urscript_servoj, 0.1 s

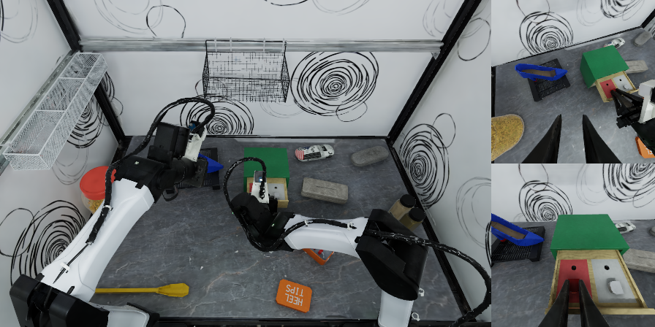R joints 55 109 67 1 49 34, 367 13 144, 91 -1 -42, -2 -100 -1, 15. L joints -20 78 79 -47 0 0, 356 177 285, 66 -24 -71, -34 -94 0, 30. Camera -117 58 861, 64 -1 -76, 0 -100 1
servoj([0.9611, 1.8976, 1.1692, 0.0149, 0.8570, 0.5921]) # right
rq_move(215) # right
servoj([-0.3455, 1.3620, 1.3837, -0.8190, 0.0011, 0.0005]) # left
rq_move(172) # left

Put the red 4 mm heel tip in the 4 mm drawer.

servoj([0.9630, 1.8983, 1.1794, -0.0070, 0.8540, 0.6000]) # right
rq_move(180) # right
